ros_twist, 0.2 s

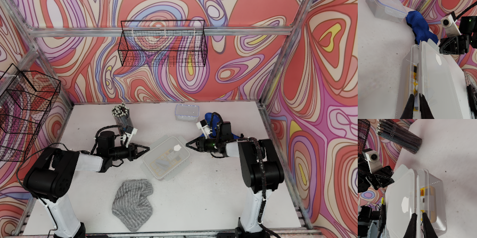R 388 -115 90, 23 91 -35, 41 -42 -81, 5. L 371 82 91, 33 -89 -31, -61 -45 65, 6. Camera -120 -67 905, 63 0 -77, -2 -100 -1

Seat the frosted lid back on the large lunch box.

right_twist: {linear: {x: 0.013, y: -0.011, z: -0.011}, angular: {x: 0.08, y: 0.02, z: 0.02}}
right_gripper: {position: 0.000}
left_twist: {linear: {x: 0.016, y: -0.003, z: 0.000}, angular: {x: 0.07, y: 0.01, z: 0.01}}
left_gripper: {position: 0.000}
